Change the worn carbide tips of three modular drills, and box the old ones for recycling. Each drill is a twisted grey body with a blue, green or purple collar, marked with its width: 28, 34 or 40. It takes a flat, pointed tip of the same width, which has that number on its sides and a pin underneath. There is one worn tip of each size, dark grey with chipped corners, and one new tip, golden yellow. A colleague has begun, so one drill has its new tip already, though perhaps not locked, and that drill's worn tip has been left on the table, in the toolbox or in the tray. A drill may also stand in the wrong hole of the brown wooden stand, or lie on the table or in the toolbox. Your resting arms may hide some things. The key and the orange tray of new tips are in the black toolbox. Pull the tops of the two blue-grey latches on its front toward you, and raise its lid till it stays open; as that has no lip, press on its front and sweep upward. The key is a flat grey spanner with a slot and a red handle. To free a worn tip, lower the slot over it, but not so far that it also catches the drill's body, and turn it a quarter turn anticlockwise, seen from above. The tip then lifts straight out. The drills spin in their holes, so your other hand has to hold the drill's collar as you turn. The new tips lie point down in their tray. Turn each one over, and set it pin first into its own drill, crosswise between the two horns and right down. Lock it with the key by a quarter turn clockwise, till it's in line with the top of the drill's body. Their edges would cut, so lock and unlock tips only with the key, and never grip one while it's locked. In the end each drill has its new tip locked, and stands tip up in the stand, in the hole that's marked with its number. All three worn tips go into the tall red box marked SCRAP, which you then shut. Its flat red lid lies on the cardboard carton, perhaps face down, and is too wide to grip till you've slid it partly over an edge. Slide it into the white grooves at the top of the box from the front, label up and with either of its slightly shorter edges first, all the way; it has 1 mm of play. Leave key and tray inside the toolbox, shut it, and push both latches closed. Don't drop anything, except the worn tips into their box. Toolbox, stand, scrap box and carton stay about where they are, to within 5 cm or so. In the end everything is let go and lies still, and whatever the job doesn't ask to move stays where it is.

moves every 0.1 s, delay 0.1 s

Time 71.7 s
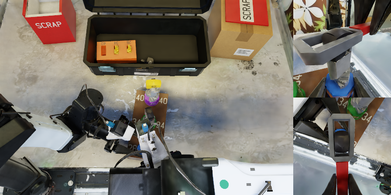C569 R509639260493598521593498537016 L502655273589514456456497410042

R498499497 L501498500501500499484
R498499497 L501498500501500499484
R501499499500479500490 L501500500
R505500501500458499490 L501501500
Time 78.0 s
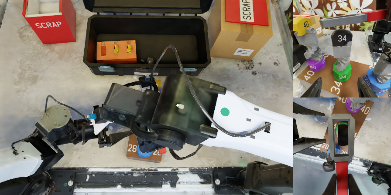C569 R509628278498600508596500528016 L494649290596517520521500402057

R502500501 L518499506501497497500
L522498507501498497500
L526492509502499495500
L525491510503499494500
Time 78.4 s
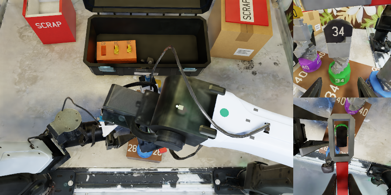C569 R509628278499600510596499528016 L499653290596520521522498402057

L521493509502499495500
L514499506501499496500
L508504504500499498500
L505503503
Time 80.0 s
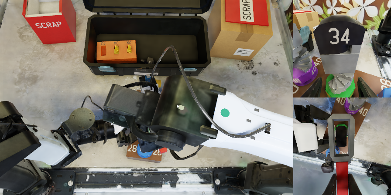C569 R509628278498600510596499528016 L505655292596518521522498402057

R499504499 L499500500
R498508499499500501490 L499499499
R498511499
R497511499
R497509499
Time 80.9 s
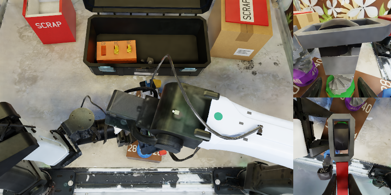C569 R510633278499600508596499528016 L505654292596517521522498403057

L499503500500500500467
L499502500500500500483
L499502500500500500484
L499502500500500500484
L499502500
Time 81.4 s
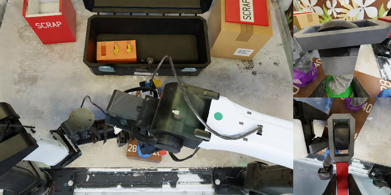C569 R510633277498600508596499528016 L505654292596517521522498402042

R499503504507486503490 L499503500
R499507507515471507490 L499504500
R507506508512459506490 L499505500
R511501508508453504490 L500505500
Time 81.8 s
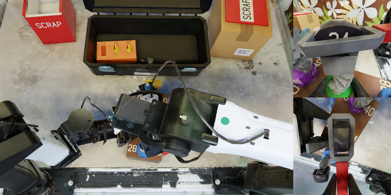C569 R511635278494599512591500540016 L505654292596516522522499402042

R510499510504452501490 L500505499
R509501510502452501490 L500505499
R507502511501452501490 L500505500
R506501512501452502490 L499505500
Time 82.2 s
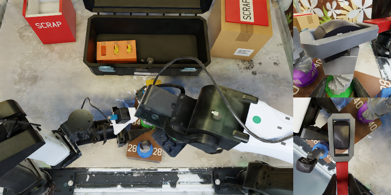C569 R517635281488598513567499574016 L505654292596515521522499402042

R504501513501453502490 L499505500
R503501513501453502490 L500505500
R501500514501453502490 L500505500
R500500515501453502490 L500505500
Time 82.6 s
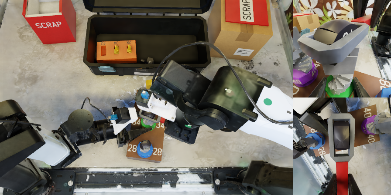C569 R520636287483598507533499595016 L505654292596515521522499402042

R498500515500454501490 L500505500
R498500515500454501490 L500505499
R496500516499461500490 L500505500
R494500518498468500490 L500505500
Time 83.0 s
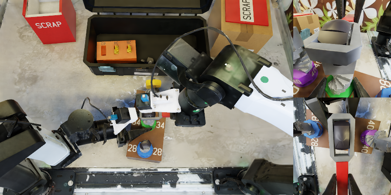C569 R521636294481598501489497599016 L505654292597515521522499402042

R494500511497479501490 L499504500
R495500505498487501490 L500504500
R496499501499493501490 L500504500
R496499501499496501490 L500504499
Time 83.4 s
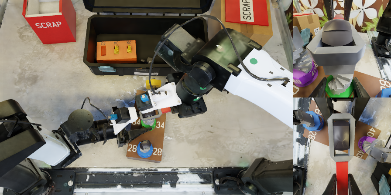C569 R520636296482598496474499596016 L505654292596515521522498402042

R496499501499497501490 L500504500
R496500500 L499504500
R496500500 L499504500
R498500499 L500503499
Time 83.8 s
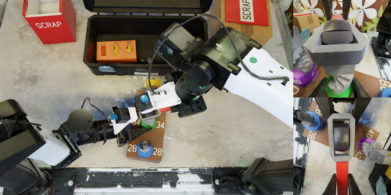C569 R519636297481598496471498596016 L505654292596515521522498402042

L500504499
L500503500
L499503500
L499503500
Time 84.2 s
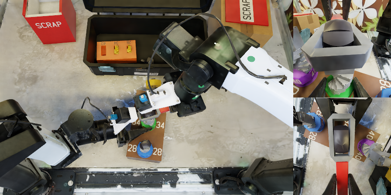C569 R519636297481598495470499595016 L505654292597515521522498402042

L500503500
L500503500
L500503500
L500503500
R502499499499501499490 L500503500
R503497498500502498490 L500503500
R505493496499502497490 L499503500
R507490494498502496490 L499503500
R506482494498502497490 L499503500499500501517
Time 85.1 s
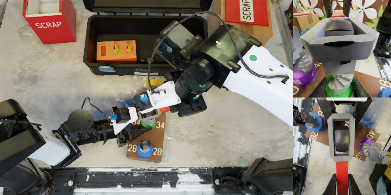C569 R519633296481598495471500596016 L505654292597515521522498402042

R505477495499501497490 L500503499499500501517
R517479503500507498490 L500502499500500501513
R530484510501512499490 L500495500
R548499517502519500490 L498497498500501501500
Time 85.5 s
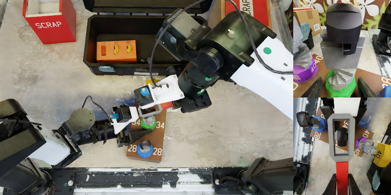C569 R521627297481598496474499596016 L505656292596519522523496403057

R558507521505523503490 L495498497498501503500
R554528519507525503490 L487495493498502503500
R543544520508525504490 L481491489499503501500
R527560520507526504490 L474486488500504499500
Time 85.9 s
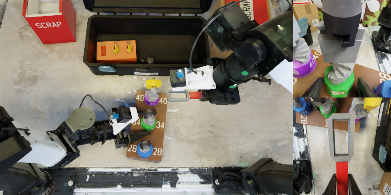C569 R539631302480598502500498600016 L502658291595525521523494403057

R518567523507528504490 L472481488501504496500
R511568523507530504490 L478481492502504496500
R508566522508531503490 L484486494501504498500
R505554519507527502490 L486491497499504501494
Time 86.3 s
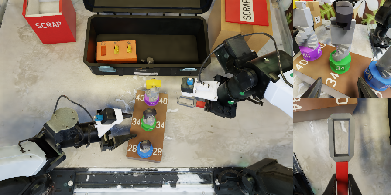C569 R548658303481598505531501595016 L493656289594527520523492403057

R504544516506523501490 L483492498497504503494
R503534515505517500490 L483485501497502504494
R504529510504513499490 L485478502498501504500
R504522506503508498490 L489472502498499507495
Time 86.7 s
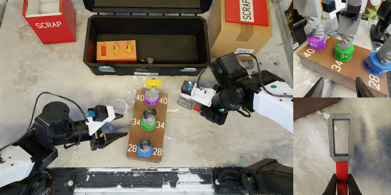C569 R549669304482598508546501589016 L487655289592534520525489404050

R505518503502505498490 L489471502497497510500
R504515503502503498490 L493467500496494516494
R504515502502502498490 L494465500496490521500
R504515502502502498490 L502462493496488526495
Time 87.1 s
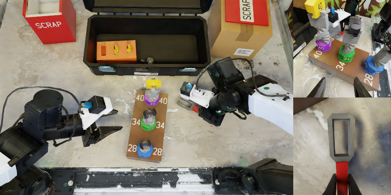C569 R549674305482598509549501587016 L484646290587545521529489405044

R504515502502502498490 L505461489495486529500
R505515501501502498490 L513465483494487530495
R505515499501502497490 L517470482494486530500
R505511499501502497490 L518482481494487527500
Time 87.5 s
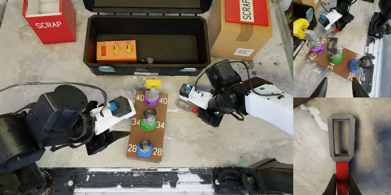C569 R549677305482598509549501587016 L491631281570569518531494405038

R505508499501502498490 L517487483495489521500
R505506500 L517489487496490514500
R505506499 L522487489497493508500
R505506499 L519494495500494501500
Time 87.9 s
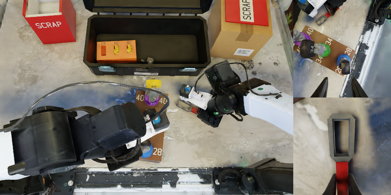C569 R549678305483598509550501587016 L498631273545588513534496406038

R504505498 L515500499501496496500
R504504499 L510497505502495493500
R504504499 L510493506502496492500
R504504499 L513488506503496490500
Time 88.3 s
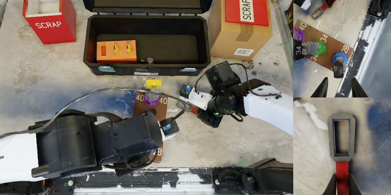C569 R549679305483598509550501587016 L499633271538592512535497407038

R504504499 L514487506503496490500
R504504499 L514487506503496490500
R504504499 L514487506503497490500
R504504499 L513488505502498491500
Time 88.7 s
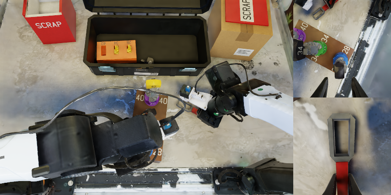C569 R549679305483598509550501587016 L499633271539591513537497407038

R504504499 L510490503502499492500
R504504499 L507492502501499494500
R503504499 L504495501501499496500
R503504499 L502498501
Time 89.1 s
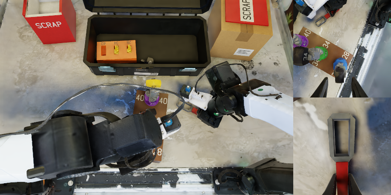C569 R549679305483598509550501587016 L502631272545588515538496408038

R503504499
R503504499
R503504499
R503504499
R503504499501500498521 L501507501500501499500
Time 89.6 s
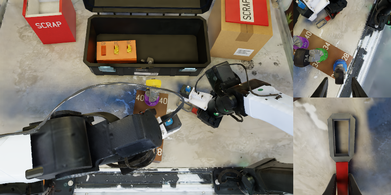C569 R549679305483598509550501587016 L503630272546587516539496408038

R503504499501500498521 L503513502500501497500
R503504498500500498516 L501516501500501498500
R502504494 L500513500500501499500
R504501488495500498500 L502505500
